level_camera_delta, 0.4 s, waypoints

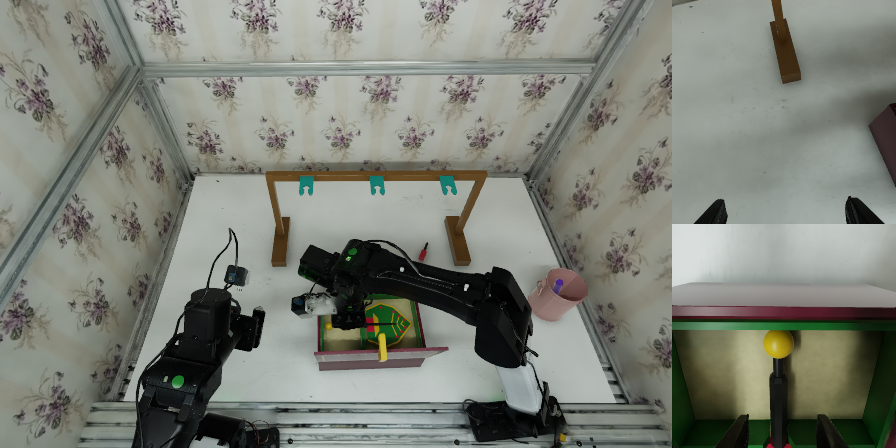R 18 782 337, -4 100 2, -4 -3 100, 38. L -191 680 313, 5 66 75, 98 12 -17, 66. Camera 891, 0 79 61, 100 0 0

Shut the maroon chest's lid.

R606458519511549517499 L539467483533535528501
